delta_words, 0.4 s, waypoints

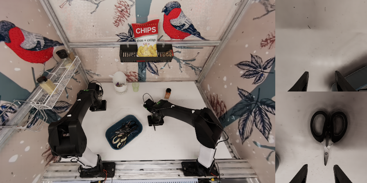R 112 753 312, -4 100 -2, 99 4 11, 42. L -266 673 400, 0 98 22, 100 -2 8, 43. Camera 796, -1 77 64, 100 1 0

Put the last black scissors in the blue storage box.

R right 8 down 5 near 1 tipaway 1 tipright 2 close 1 L right 0 tipaway 0 open 1
